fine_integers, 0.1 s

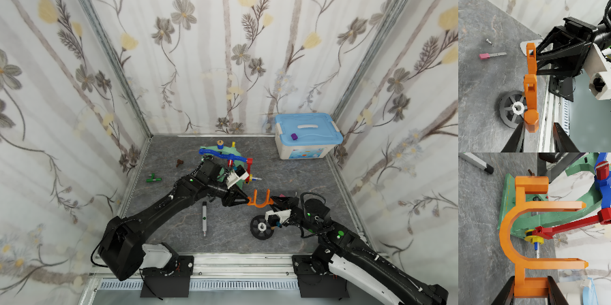R 191 -119 193, 66 65 -38, 55 -8 83, 30. L 190 -2 227, -12 -88 -45, -84 -15 53, 28. Camera -126 60 897, 63 0 -78, 0 -100 0
19146,-11873,19348,14392,19950,16337,3005,19016,-156,22706,17820,-10640,5022,2847

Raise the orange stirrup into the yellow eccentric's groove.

19107,-11962,19242,14456,19973,16258,1586,19460,-1093,21715,18107,-10453,4892,2849
